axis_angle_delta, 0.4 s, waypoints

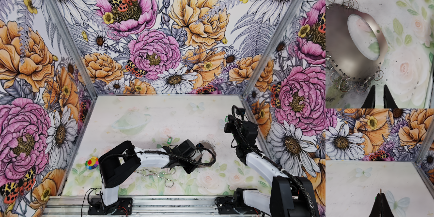R 384 -309 198, 98 2 -21, 2 -100 0, 2. L 179 -116 49, 8 -66 -75, -85 -43 29, 12. Camera -138 58 886, 65 0 -76, 0 -100 0

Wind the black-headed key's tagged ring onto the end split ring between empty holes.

right position: -0.3 -0.4 -0.9; rotation: 0.06 0.83 -0.55 1.8; gripper: 0.0
left position: 0.6 -0.4 0.1; rotation: -0.09 -0.83 0.55 1.8; gripper: 1.2
